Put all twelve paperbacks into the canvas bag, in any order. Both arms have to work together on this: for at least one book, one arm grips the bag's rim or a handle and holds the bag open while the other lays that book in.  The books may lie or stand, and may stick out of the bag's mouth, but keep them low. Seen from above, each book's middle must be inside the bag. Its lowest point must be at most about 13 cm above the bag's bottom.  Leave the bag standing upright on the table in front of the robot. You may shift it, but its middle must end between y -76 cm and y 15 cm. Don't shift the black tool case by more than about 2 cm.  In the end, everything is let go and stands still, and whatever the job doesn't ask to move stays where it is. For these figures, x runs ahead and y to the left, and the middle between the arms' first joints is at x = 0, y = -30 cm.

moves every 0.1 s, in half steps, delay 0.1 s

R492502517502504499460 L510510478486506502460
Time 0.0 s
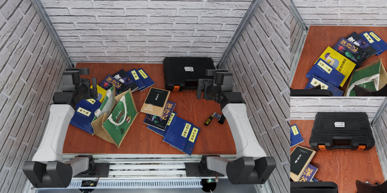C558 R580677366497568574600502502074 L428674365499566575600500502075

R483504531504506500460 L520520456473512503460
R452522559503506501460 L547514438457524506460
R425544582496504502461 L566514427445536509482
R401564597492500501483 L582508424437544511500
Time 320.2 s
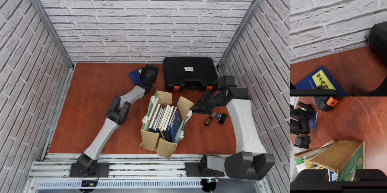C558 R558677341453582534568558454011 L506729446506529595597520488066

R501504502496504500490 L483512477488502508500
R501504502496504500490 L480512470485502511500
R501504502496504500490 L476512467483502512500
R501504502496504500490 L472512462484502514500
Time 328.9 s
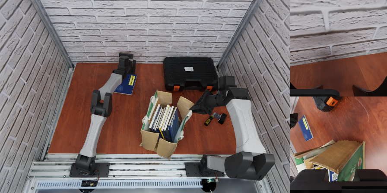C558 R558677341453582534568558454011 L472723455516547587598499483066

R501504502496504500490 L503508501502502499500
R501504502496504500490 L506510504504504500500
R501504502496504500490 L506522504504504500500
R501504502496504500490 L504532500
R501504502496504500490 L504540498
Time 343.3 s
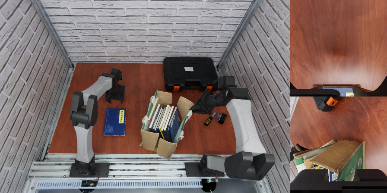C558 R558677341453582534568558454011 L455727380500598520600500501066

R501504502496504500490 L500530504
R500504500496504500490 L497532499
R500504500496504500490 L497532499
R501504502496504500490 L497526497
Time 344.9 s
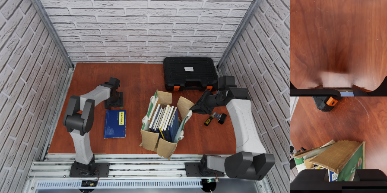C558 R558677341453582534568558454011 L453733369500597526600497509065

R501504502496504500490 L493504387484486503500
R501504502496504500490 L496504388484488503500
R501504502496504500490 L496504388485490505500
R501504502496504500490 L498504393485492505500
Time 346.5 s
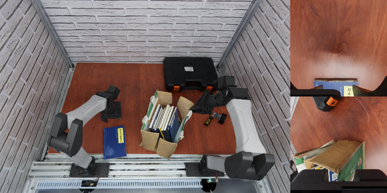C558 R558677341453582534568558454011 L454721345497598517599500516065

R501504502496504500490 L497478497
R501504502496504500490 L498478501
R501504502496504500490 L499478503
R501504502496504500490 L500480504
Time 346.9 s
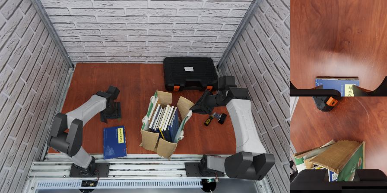C558 R558677341453582534568558454011 L453720344497599516599500516065

R501504502496504500490 L500484504
R501504502496504500490 L501492502
R501504502496504500490
R501504502496504500490
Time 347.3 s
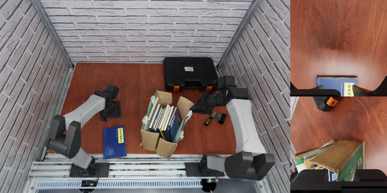C558 R558677341453582534568558454011 L454718345497598518599500516065

R501504502496504500490
R501504502496504500490
R501504502496504500490 L496500486503514503506
R501504502496504500490 L492496473507526506506
R501504502496504500490 L490492432510548509500
R500504500496504500490 L488490398514562511500
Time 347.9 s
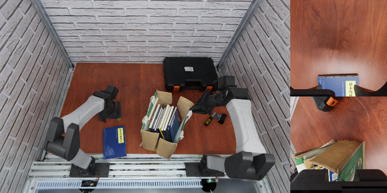C558 R558677341453582534568558454011 L453716339500598522600500502072

R501504502496504500490 L484490371515574515500
R501504502496504500490 L477488366516578517500
R501504502496504500490 L475492375517578519500
R500504500496504500490 L477496385518578520500
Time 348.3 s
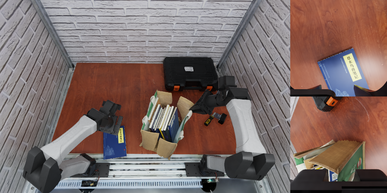C558 R558677341453582534568558454011 L453712321508594533594503466072

R501504502496504500490 L488502414521578522500
R501504502496504500490 L496506438522578521500
R501504502496504500490 L501512462523576523500
R501504502496504500490 L504514474525576522500
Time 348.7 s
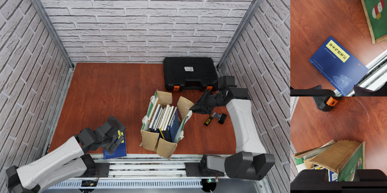C558 R558677341453582534568558454011 L457710307523589539566515426072

R501504502496504500490 L508514479527576521500
R503504501496504500490 L512512482528576518500
R501504502496504500490 L517518484527570512500
R500504500496504500490 L523526488526562508500
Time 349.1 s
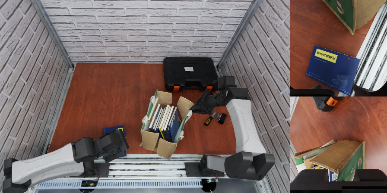C558 R558677341453582534568558454011 L459710302534586538534526410072

L519550494519542504500
R501504502496504500490 L515568500514526502500
R503504501496504500490 L502570504507510506500
R503504501496504500490 L493560503505504506500
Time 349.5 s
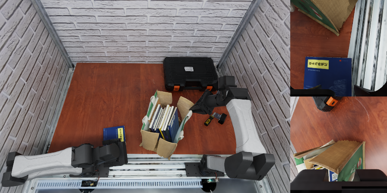C558 R558677341453582534568558454011 L460718300539585535515532406071

R500504500496504500490 L498534505
L502520505
L503512507
R501504502496504500490 L503510507
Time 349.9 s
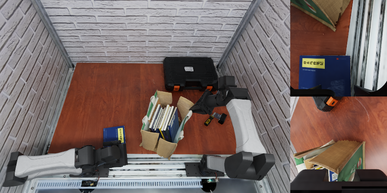C558 R558677341453582534568558454011 L460721300539585535514532406071

R501504502496504500490 L501510506
R501504502496504500490 L498512505
R501504502496504500490 L497510503
R501504502496504500490 L497508503
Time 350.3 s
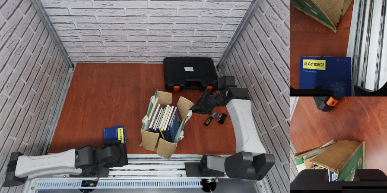C558 R558677341453582534568558454011 L460722301539584537514534407071

R500504500496504500490
R501504502496504500490
R501504502496504500490
R501504502496504500490
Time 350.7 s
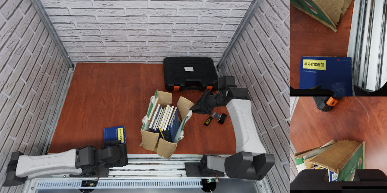C558 R558677341453582534568558454011 L460723301539584537514534407071

R501504502496504500490
R501504502496504500490
R501504502496504500490 L504512498499502498500
R501504502496504500490 L509524496500504496500
R500504500496504500490 L507536497499504498500
R501504502496504500490 L505538498
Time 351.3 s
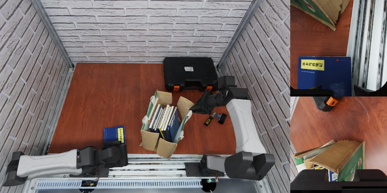C558 R558677341453582534568558454011 L460727301538585537513535407071

R501504502496504500490 L506522499498504496500
R501504502496504500490 L508510499
R501504502496504500490 L514504502499506494500
R501504502496504500490 L518508507499506492500
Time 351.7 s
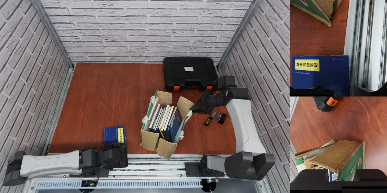C558 R558677341453582534568558454011 L460730301538585537511535407071

R501504502496504500490 L506512524503498497500
R501504502496504500490 L495512537508490499500
R501504502496504500490 L493500538529486500500
R501504502496504500490 L493486534550486500500
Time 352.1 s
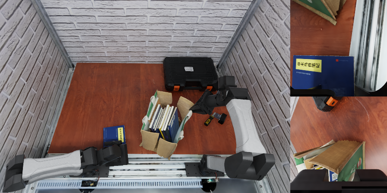C558 R558677341453582534568558454011 L458732306536582544514542410072

R501504502496504500490 L497480523555490500500
R500504500496504500490 L495480522549484496500
R501504502496504500490 L492480512542482497492
R501504502496504500490 L494480501540488497492
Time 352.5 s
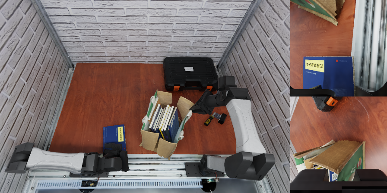C558 R558677341453582534568558454011 L459731306535572560510560421065

R501504502496504500490 L502482490528496499487
R501504502496504500490 L506480489512496497492
R501504502496504500490 L506480495501492493460
R501504502496504500490 L510478498500494491460
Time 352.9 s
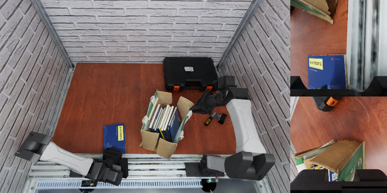C558 R558677341453582534568558454011 L458731304533568566505568427042

R501504502496504500490 L508482499501496493460
R501504502496504500490 L508472512510496493480
R501504502496504500490 L508472512510496493483
R501504502496504500490 L508472512510496493483
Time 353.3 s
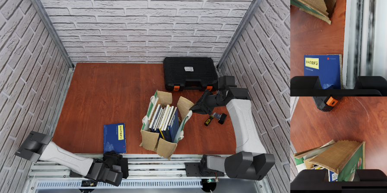C558 R558677341453582534568558454011 L458733302534570563506565424018

R501504502496504500490 L508474512509496496483
R501504502496504500490 L497458519517494499490
R501504502496504500490 L486446528526492504490
R500504500496504500490 L483424531537494505490
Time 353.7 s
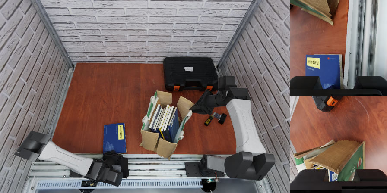C558 R558677341453582534568558454011 L459727305533565569509570429014

R501504502496504500490 L478428521534496507487
R501504502496504500490 L483428510530500509489
R501504502496504500490 L486428508527498507491
R501504502496504500490 L496444500518498505492
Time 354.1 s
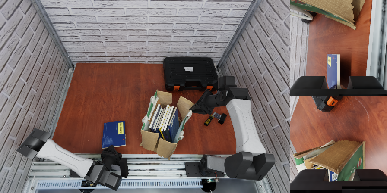C558 R558677341453582534568558454011 L459714308533551579508583444007

R501504502496504500490 L503458492508500503493
R501504502496504500490 L500482491501500502494
R501504502496504500490 L497498493496500502495
R500504500496504500490 L490506498
